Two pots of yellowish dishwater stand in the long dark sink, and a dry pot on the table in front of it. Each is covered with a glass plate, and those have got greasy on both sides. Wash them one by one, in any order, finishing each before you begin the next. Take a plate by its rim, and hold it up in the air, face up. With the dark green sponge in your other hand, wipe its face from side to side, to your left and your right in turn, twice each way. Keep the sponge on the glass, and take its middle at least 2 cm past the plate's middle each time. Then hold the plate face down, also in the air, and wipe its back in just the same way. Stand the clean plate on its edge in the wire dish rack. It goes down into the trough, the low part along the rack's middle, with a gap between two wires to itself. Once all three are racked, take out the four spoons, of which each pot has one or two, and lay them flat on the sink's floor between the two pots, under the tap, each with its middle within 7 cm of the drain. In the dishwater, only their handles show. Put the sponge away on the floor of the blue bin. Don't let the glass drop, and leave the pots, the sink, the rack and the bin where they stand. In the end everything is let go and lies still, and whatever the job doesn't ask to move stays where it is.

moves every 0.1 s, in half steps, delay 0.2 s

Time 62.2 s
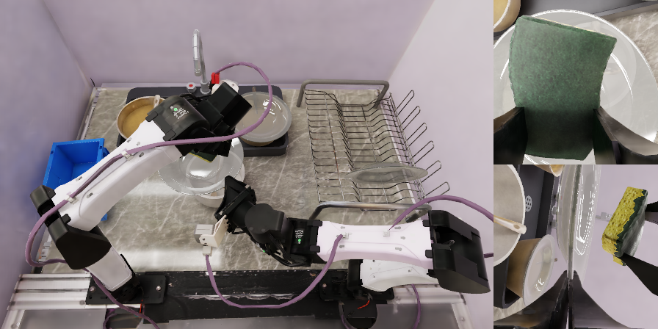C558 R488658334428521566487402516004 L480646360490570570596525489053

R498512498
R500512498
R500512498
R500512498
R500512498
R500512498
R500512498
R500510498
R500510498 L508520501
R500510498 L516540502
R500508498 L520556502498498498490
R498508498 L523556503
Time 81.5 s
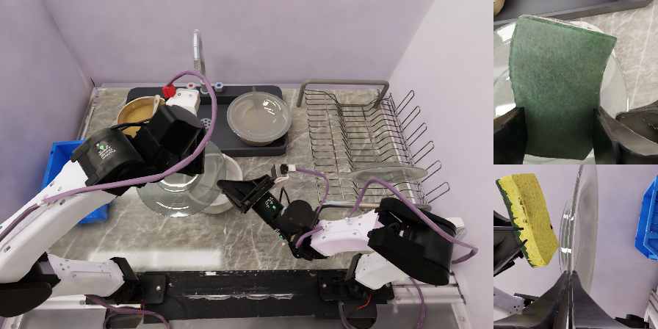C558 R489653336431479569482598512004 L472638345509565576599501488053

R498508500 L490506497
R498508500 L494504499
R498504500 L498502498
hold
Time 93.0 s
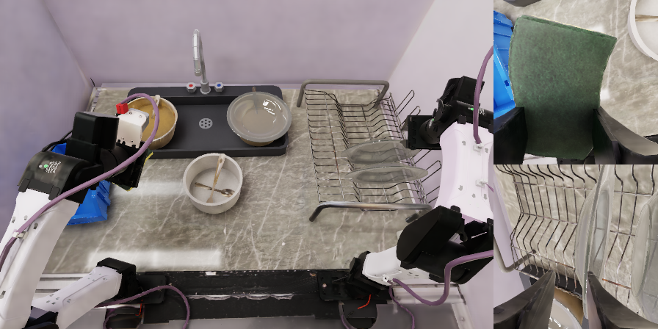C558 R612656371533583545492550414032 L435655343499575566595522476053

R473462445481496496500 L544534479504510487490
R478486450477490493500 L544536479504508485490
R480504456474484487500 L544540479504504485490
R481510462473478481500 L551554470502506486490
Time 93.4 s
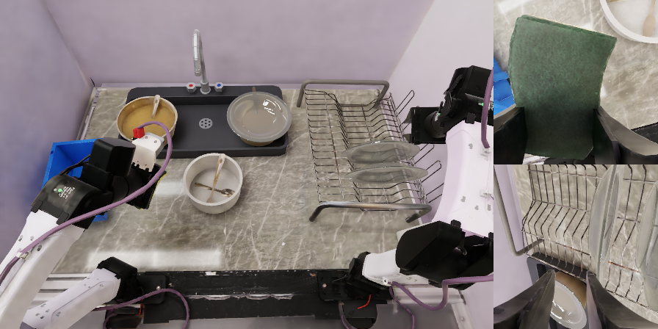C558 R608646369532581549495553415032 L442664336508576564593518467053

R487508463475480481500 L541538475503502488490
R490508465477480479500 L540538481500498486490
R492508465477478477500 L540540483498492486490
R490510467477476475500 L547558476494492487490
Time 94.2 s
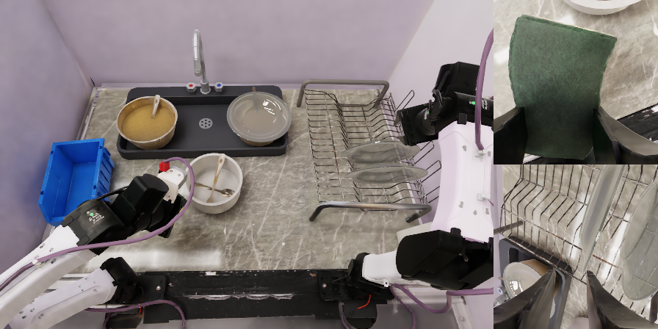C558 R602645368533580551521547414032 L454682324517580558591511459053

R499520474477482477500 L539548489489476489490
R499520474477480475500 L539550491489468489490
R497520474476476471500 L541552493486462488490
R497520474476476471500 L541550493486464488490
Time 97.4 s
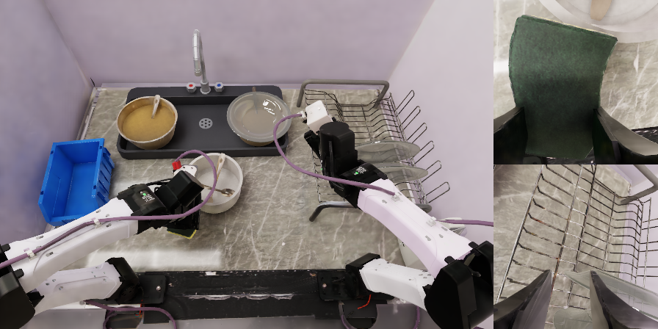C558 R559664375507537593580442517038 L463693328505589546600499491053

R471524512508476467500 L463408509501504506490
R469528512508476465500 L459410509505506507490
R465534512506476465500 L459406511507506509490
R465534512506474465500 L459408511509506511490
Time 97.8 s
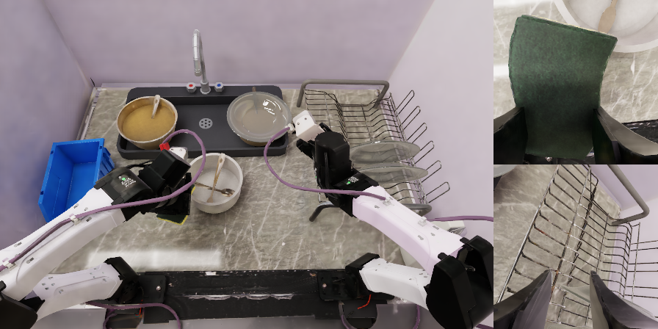C558 R555666376500530595570431521038 L459679332503587548600500493053

R464532515506474465500 L458406515512506513490
R465534514506474465500 L454408520514506514490
R463534513506474465500 L452410522514504518490
R461536511504474465500 L453412524517504520490
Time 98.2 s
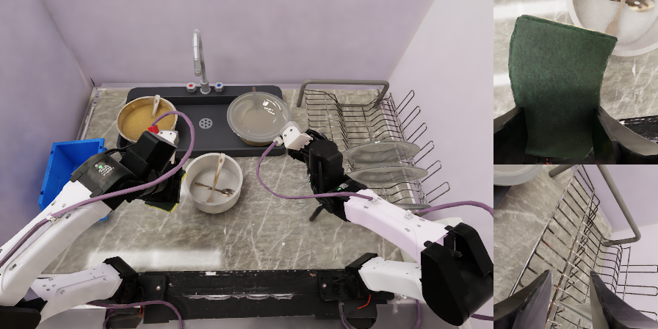C558 R550669378491525596557422526037 L454666336503584553600503491053

R459536511504474465500 L453410524519504522490
R459536513504474465500 L453410526519504522490
R461540511502472464500 L451408526519502522490
R463542511500472464500 L451408528519502522490
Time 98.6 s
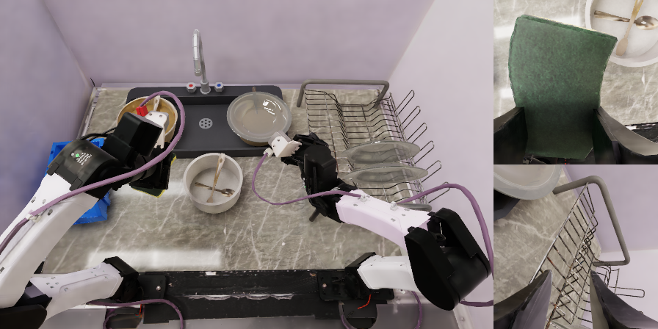C558 R544673380482522596542414528037 L449653340498579561599510489053

R463540509498474466500 L455416524519502522490
R470536506497480472500 L462436517514502518490
R468540506496478470500 L473460507508502513490
R466542506498476468500 L480478502503500510490
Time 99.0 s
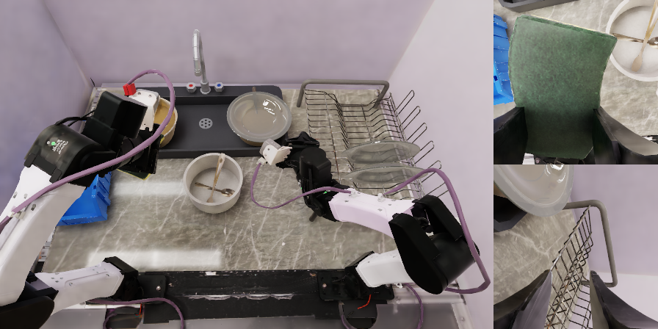C558 R539676382473522594527408530037 L444640345493573568598519489053

R465546508498476468500 L486486500503500506490
R472540505497482474500 L490486499
R476536503497484476500 L492484499
R478530503498486480500 L492484499
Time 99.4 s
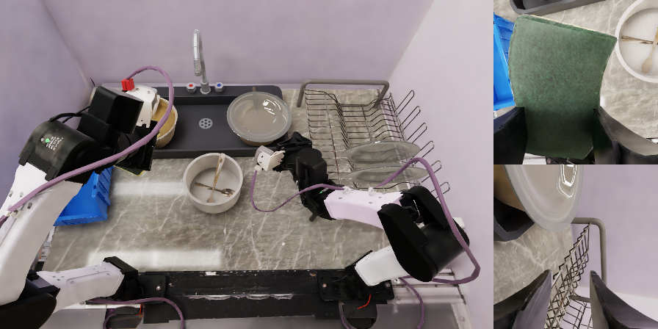C558 R534679383465524591513406530038 L442639346491572569596524488053

R478532505498486480500 L492484499
R478536505496486480500 L494486499
R478534505496486480500 L496492499
R480530504498488480500 L498496498
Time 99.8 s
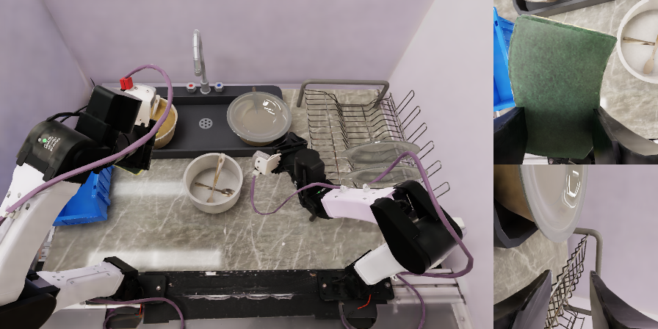C558 R532681383461525588505404529038 L442637346490571570596524489053

R483528506498490482500
R489524505496494486500
R491520505495496491500
R495518505495498493500
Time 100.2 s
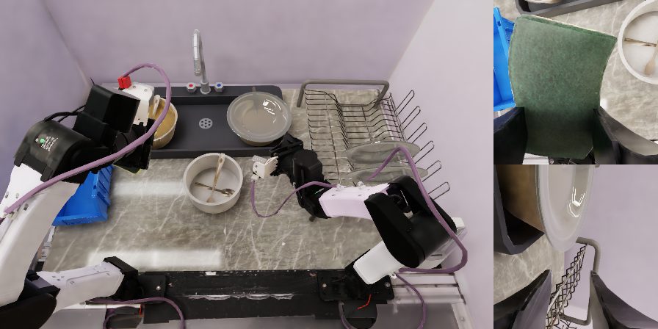C558 R529683383457527586497404528038 L441637346490571570596525489053

R497516504495500493500
R497516504495500493500
R499518504493502493500
R499518504493502495500
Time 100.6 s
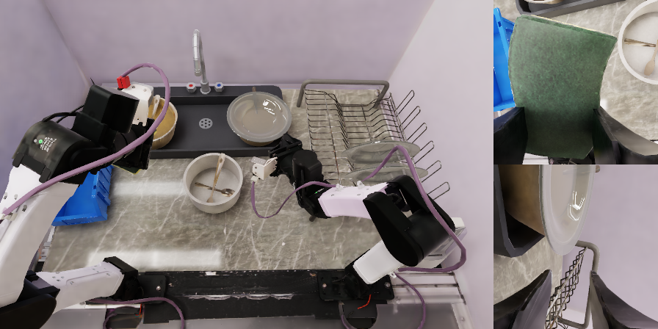C558 R529683383456527586496404528038 L441636346490570570596525489053

R499512504495502495500
R498506502
hold
hold
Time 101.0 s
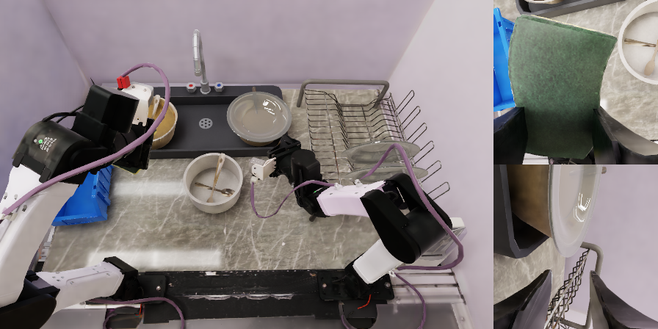C558 R528685384456529585494405529038 L441636346490570570596525489053

R504502501
hold
hold
hold
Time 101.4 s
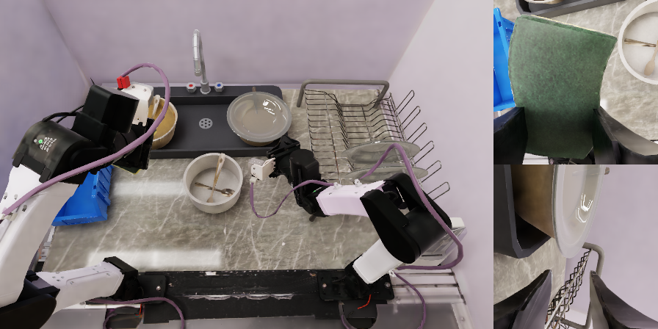C558 R528686384457530585493405530038 L441636346490570570596525489053

hold
hold
R493514511
R487530522502502502500
R487526522
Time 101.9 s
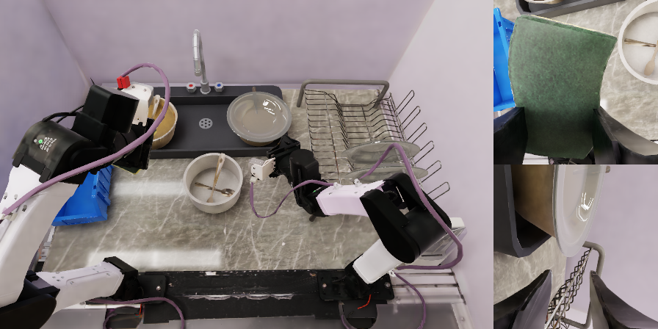C558 R528686384457531585493405530038 L441636346490570570596525489053

R487520524506502503500
R485502524511502505500
R483492526513502506500
R485494526511502507500
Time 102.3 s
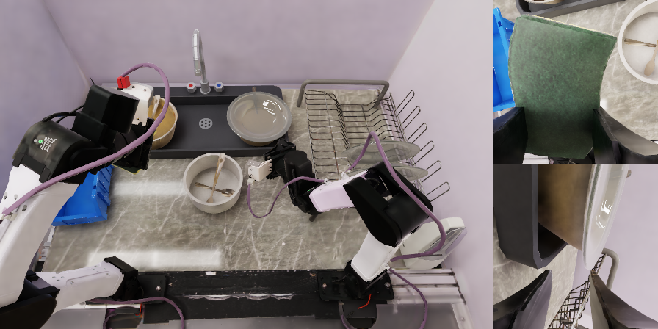C558 R527694387459534584491406533038 L441636346490570570596525489053

R487490522509502505500
R489486522509502505500
R492486515507500505500
R494488513504500503500
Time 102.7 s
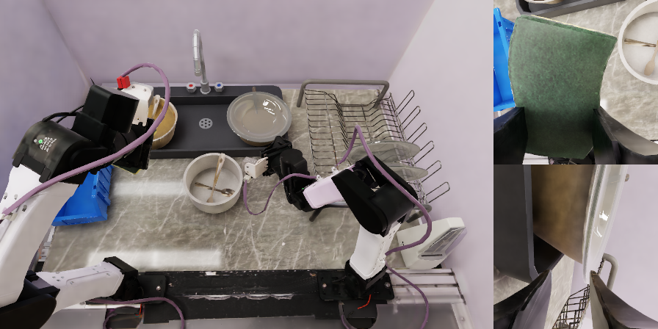C558 R525695390459531586492405531038 L441636346490570570596525489053

R494492513
R492492517
R492496517
R497500510
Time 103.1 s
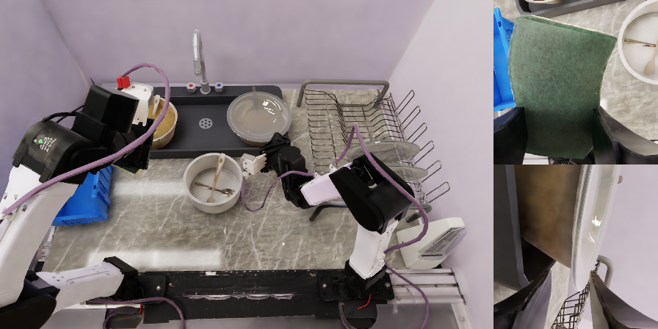C558 R524694393459529586493405529038 L441636346490570570596525489053

R499502504
hold
hold
hold
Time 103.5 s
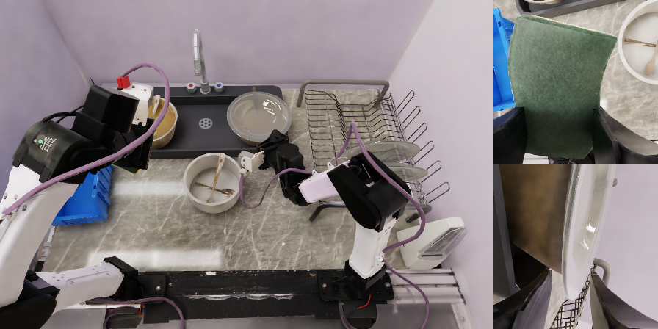C558 R522693394459528587494404528038 L441636346490570570596525489053

R500504500
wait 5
R500502498500498500462
R500500498500500500462
R500500498500500500476
R502504498498500500495
R502504498498500500495
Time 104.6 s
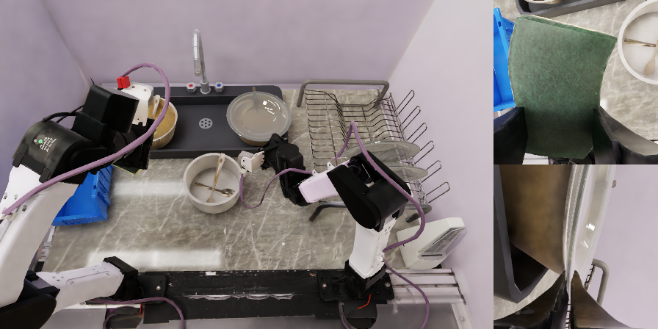C558 R522693394458528587493404528006 L441636346490570570596524489053

R502504498498500500495
R502504498
R502504498
R502504498
R502504498
R502504498
R502504498
R502504498
R502504498
R502504498
R502504498
R502504498
R502504498
R500504498
R502478498 L526496513
R502450498 L549490524
R500430498 L571486536498498498490
R500412502 L579486537
R497404508506502503495 L568494532496492500490
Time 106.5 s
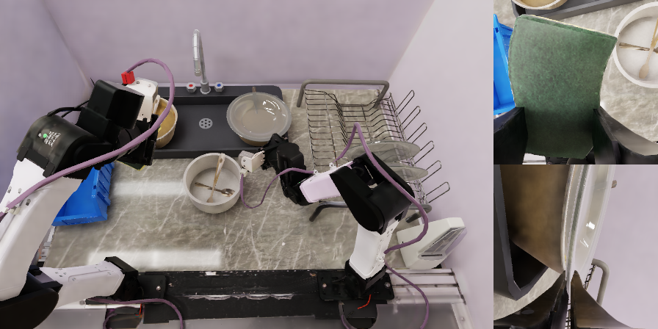C558 R522692393458530586492405530006 L446635348492570571596524488053

R491400505511500505496 L563494522500492500490
R486396500515498504496 L564498516500492500490
R479388493517496504496 L570502516500492502490
R480392500521498505497 L550504512500492502490
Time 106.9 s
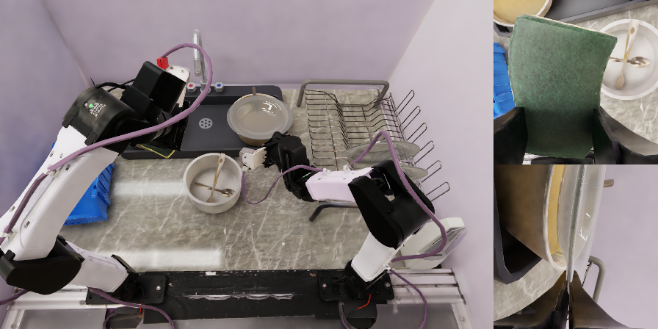C558 R523687391458536583490407535004 L460634355494572570596522486053

R469390490525494507497 L551516504500490504490
R459384479531490508497 L550524496500490504490
R449378464533486508497 L566526494502492504490
R454382471535486508497 L554524495502492504490
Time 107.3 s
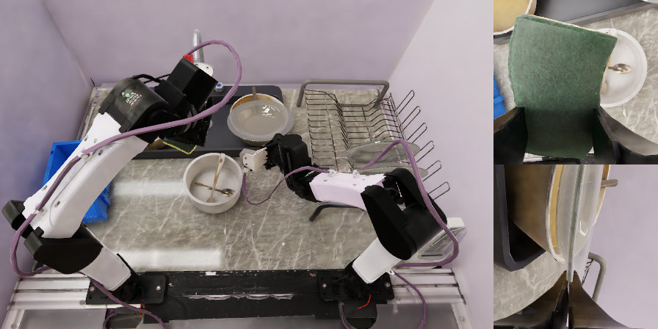C558 R523685388458541581487409540004 L470635358494572569597521486053

R451384462535484508497 L524516499502492504490
R452384456537484508497 L498502498504490503490
R456384453537484508497 L488490497504492501490
R451378444539482507497 L488490497504492501490
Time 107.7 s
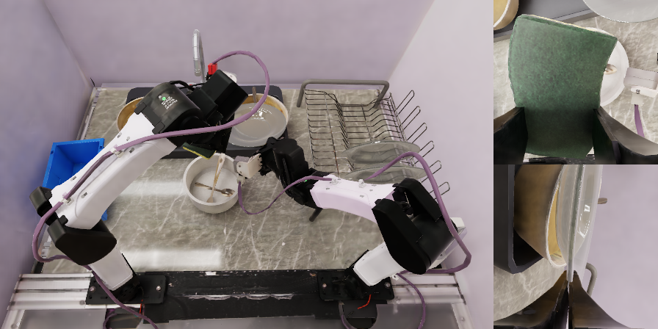C558 R517681380453541578483409538004 L480640358494573568596522485053

R449374444541482509497 L487492496504494503490
R456372453542486511497 L487496494502494504490
R456364453544488515497 L487500496501496506490
R456360453544490517497 L489500495
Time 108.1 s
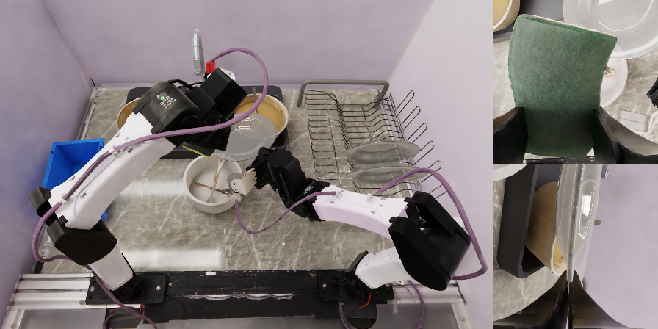C558 R510678368445543571474410535004 L480638358493572569597521488053

R463364458544494517497 L494500497
R460364455543494519497
R458364453539494521497
R463366458537496524497
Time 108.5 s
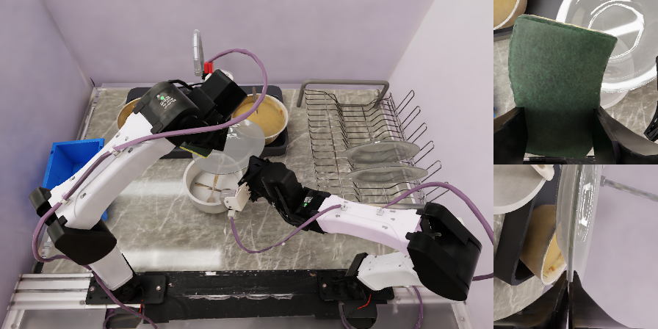C558 R503674358438541567468409527004 L478639358490572569597524490053

R460362455536498528497
R458356457534500532497
R469358478532504534497
R470352482529506539497
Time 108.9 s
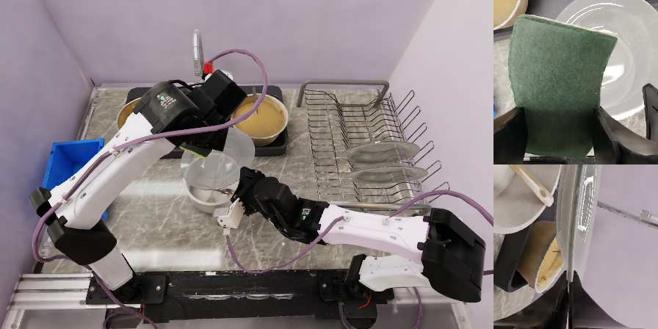C558 R497672347434542562463410522004 L478639358490572569597524490053

R480352500529510541497
R485350512529512543497
R488350520529512543497
R486352520527512543497
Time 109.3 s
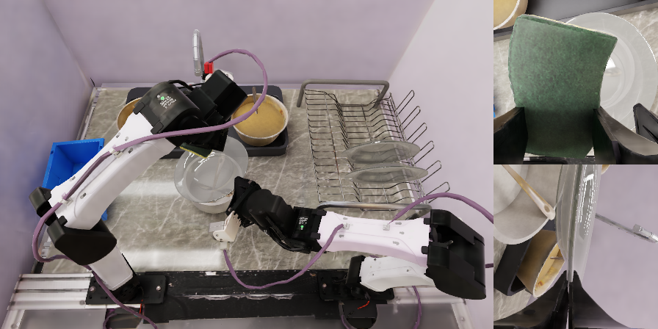C558 R494672340433543560460411519004 L478638358490572569597524490053

R486354520527510543497
R486354520527510543497
R484362516525508543497
R478380501519508542497
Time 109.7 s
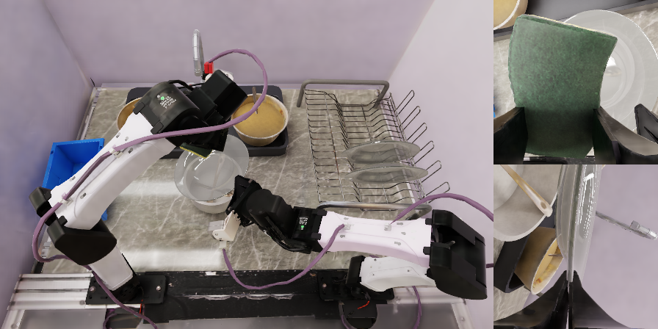C558 R494669341433541562461410519004 L478638358490572569597524490053

R472410485511504537497
R469438474504502532497
R469452476500500530497
R476456483499504528497
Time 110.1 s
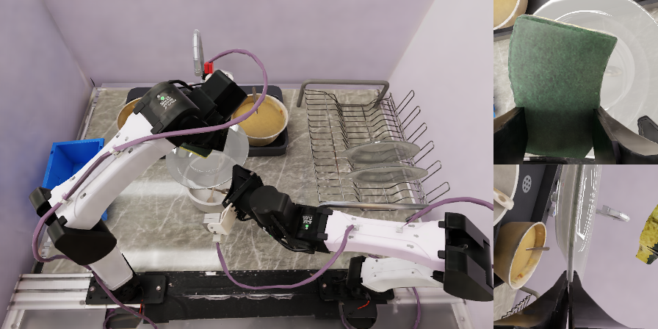C558 R492657340431530566472405514004 L478638358490572569597524490053

R481460490499504526497
R481462492499506524497
R481468490499504522497
R479470491498502520497
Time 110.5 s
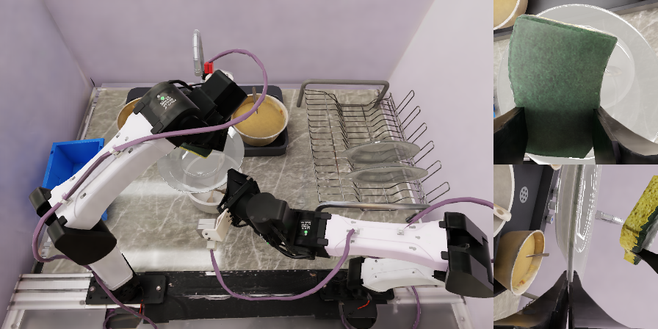C558 R490654336429527565477404515004 L478638358490572569597524490053

R479472493498502520497
R481478496500502518497
R484480502500502516497
R486484504502502514497
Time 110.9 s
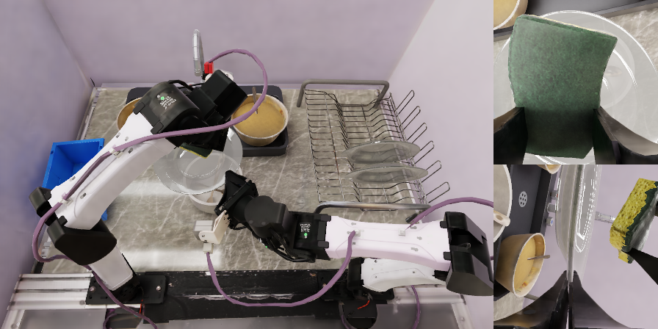C558 R489652334429525565481403517004 L478638358490572569597524490053

R486484504502502514497
R486484504502502514497
R484482504502500514497
R484482504501500512497
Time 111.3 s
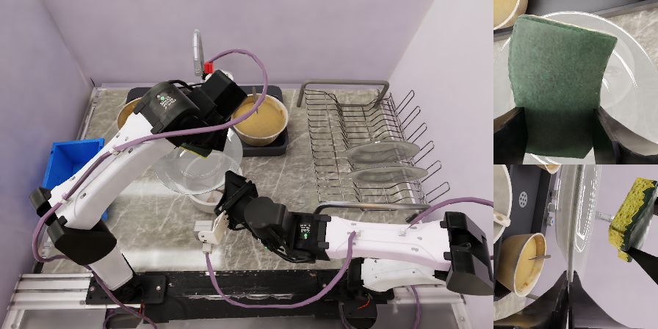C558 R489652334429525566482403517004 L478638358490572569597524490053

R486480502503500512497
R488478501504500514497
R492478501503500512497
R496484500501500510497
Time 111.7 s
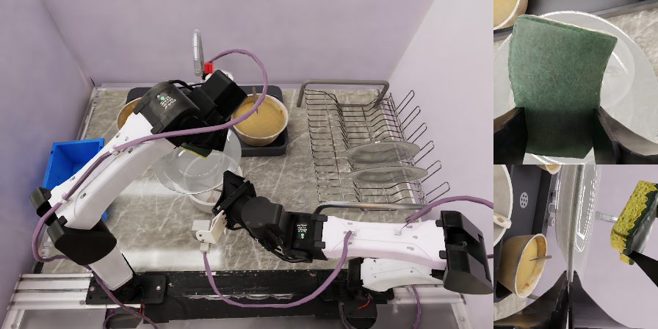C558 R488652334429524566483403518004 L478638358490572569597524490053

R498492500
hold
hold
hold
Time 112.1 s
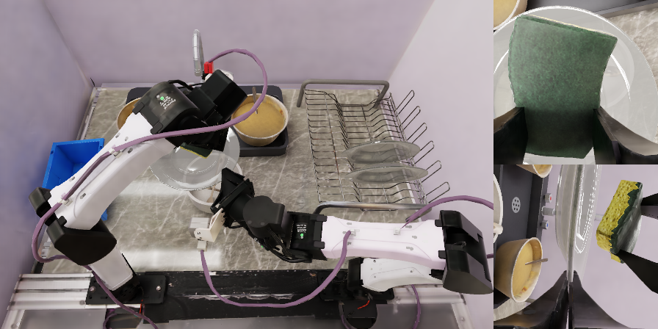C558 R487649334428520566488402516004 L478638358490572569597523489053

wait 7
L508520501498498502490
L516540502496498502490
L522556501495498505490
L523560503495496505490
L517550506
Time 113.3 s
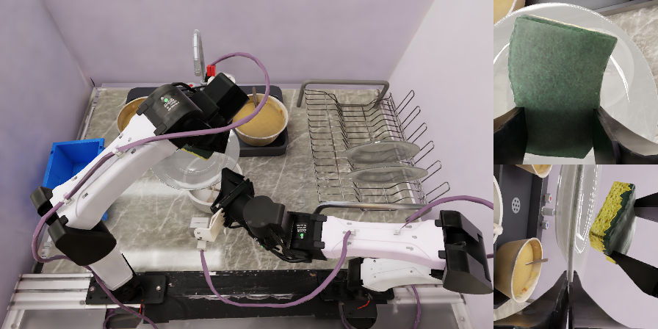C558 R487649334428520566489402517004 L479641357490572568596525488053

L511548509
L503534508
L495518507502494498490
R498488500 L472504505502494498490
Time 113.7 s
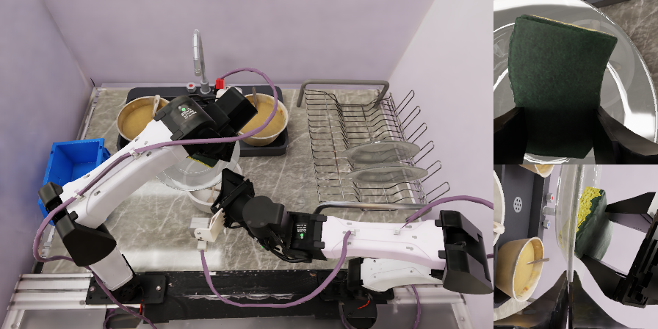C558 R487650334428521566487402518004 L481650357488574566596527487053

R498488500 L452502504
R498488500 L432502502
R500488500 L416504502
R500488500 L418504504
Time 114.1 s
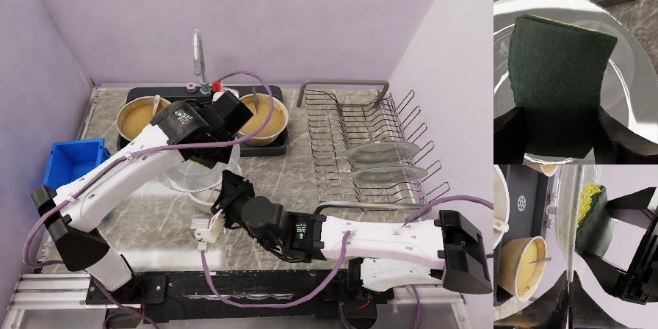C558 R487651334429523566486403518004 L479650357489573567596524489053

R500490500 L426508503
R500494500 L450508504499504504490
R502496500 L468512506497504504490
L491510505497504504490
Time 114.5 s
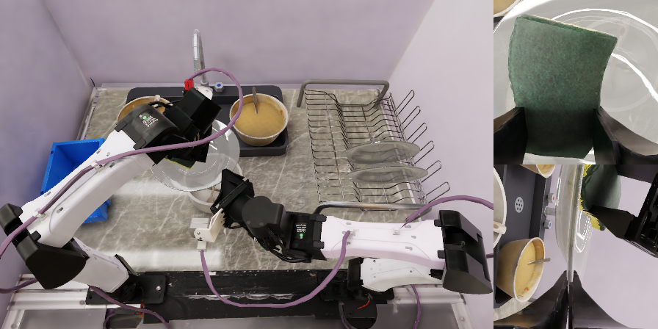C558 R487650334428521566488402518004 L466649357488573567597524491053

L501512506497502504490
L521512505497500504490
L541512507497498504490
L562512509497498504490
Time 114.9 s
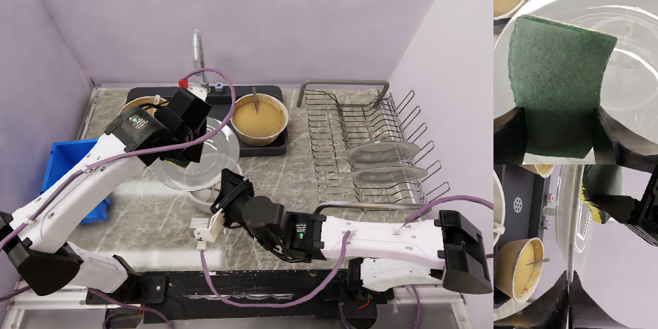C558 R487650334428521566488402517004 L464649356490573568597524490053

L576510511497496504490
L569512508497494504490
L563512506497492504490
L543514505497490504490
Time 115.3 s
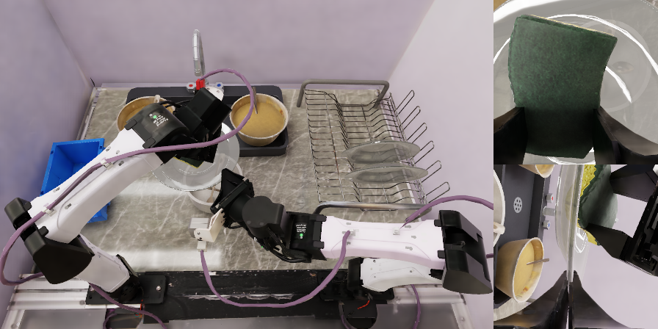C558 R487650334428521566488402517004 L474649357491573568596524486053

L525512503497490504490
L504516501497490504490
L494516503497492504490
L474518501497494504490
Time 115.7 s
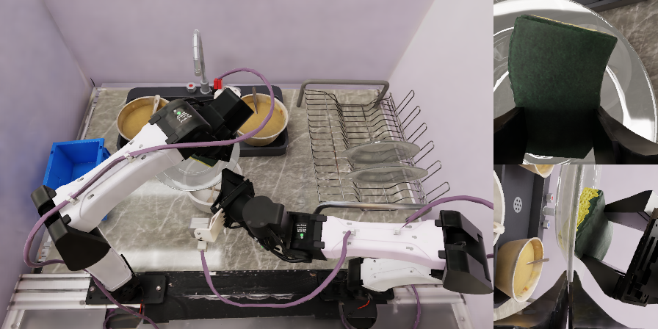C558 R487650334428520566488402517004 L481649358491573568596524487053

L454518502497494504490
L432516500497494504490
L411514501495494507490
R502498502 L409514501495496509490
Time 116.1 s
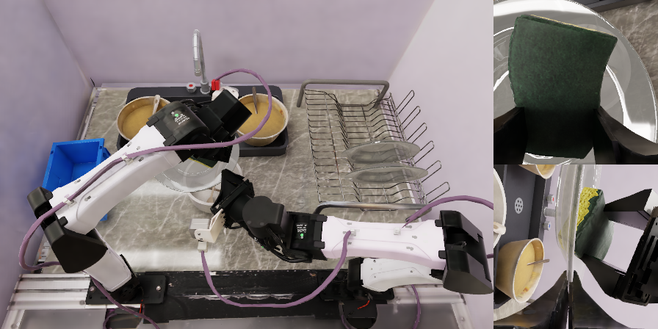C558 R486650334427521565487402517004 L480649357492572569597522488053

L419514500495500509490
L444514501495502509490
L464514502495504507490
L488514503495504507490
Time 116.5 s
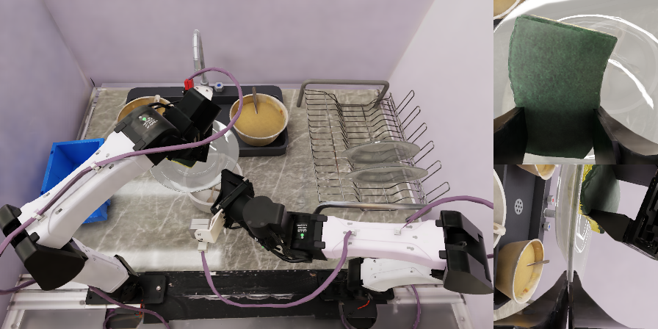C558 R486650334427521565487402517004 L467649357489572569597523492053

L499516504493502507490
L519516504493500507490
L539516503493500507490
L559516507493498507490
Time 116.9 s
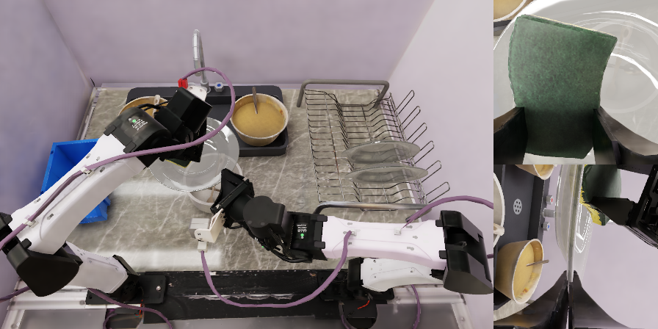C558 R486649334427520566488402517004 L465648357490572569597523490053

L575518505493498505490
R496502497 L573518503493494505490
R494504497 L567520502494492503490
R494502497 L546518500494492503490
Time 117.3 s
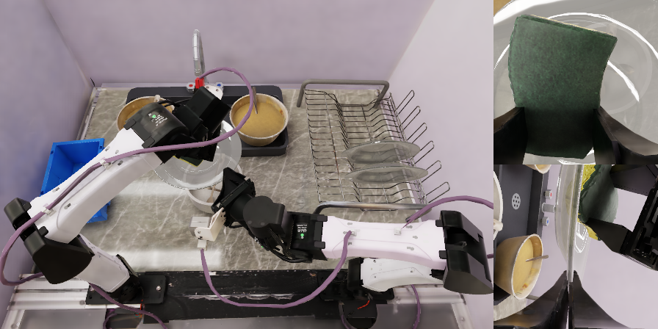C558 R488649335429520568488402517004 L474648358491572569596524487053

R493502495 L528518501494492503490
R494502497 L512492501494492503490
R494502497 L506466501495492505490
R496502499 L494440501497494504490
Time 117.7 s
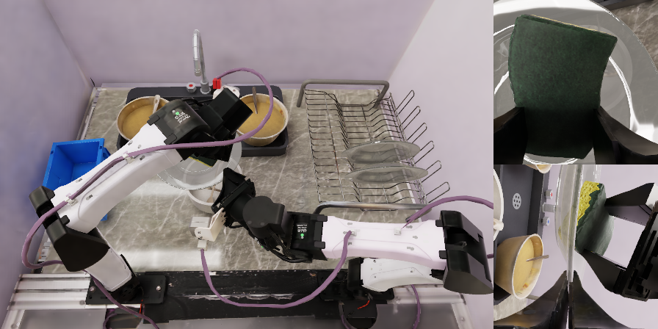C558 R487649335429520567488402517004 L481648358491572568596524487053

R500506500 L477428495495494507490
R502510500499500494497 L469452490493496509490
R502510500499500494497 L442480487492496513490
R504510500499500494497 L417510484488496516490
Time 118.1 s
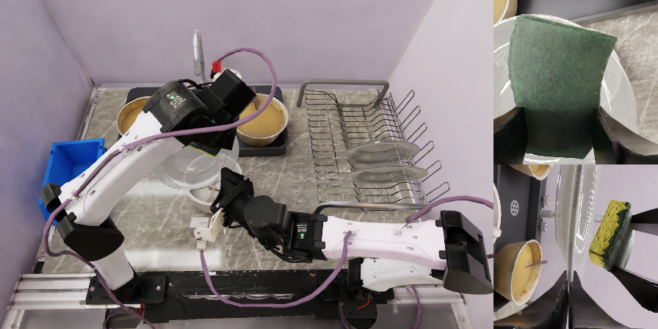C558 R486648334427518566491402517004 L483636359493571570597520489053

R504510501499502494497 L404516486490496515490
R504510501499500494497 L393500485495496509490
R502510500 L398490486
R502508502 L408492491
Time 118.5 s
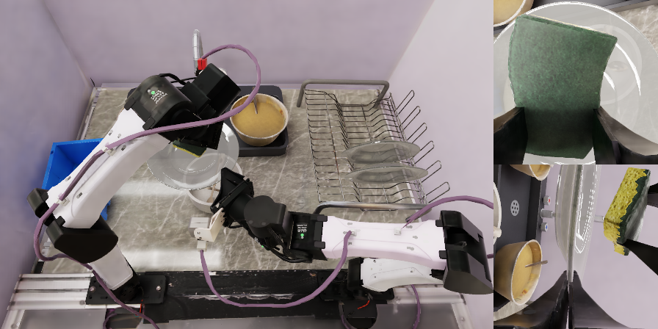C558 R486648334427519566490402517004 L472636356488573567596525490053

R502504500 L411498495
R500502500 L415502498
L419504500499506504490
L419502500498506502490
